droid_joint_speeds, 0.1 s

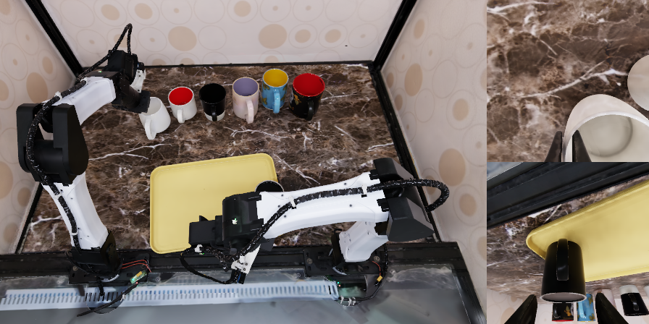R joints 91 89 70 -81 23 -66, 62 -76 132, 40 -14 -91, 35 94 1, 54. L joints -5 114 87 -34 -4 7, 488 276 82, 48 3 -88, -16 -98 -12, 8. Camera -167 -45 821, 51 -1 -86, -3 -100 -1

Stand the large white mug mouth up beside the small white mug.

[0.00, 0.01, 0.04, -0.02, 0.00, 0.02, 0.42, 0.00, 0.00, 0.00, 0.01, -0.02, -0.02, 1.00]
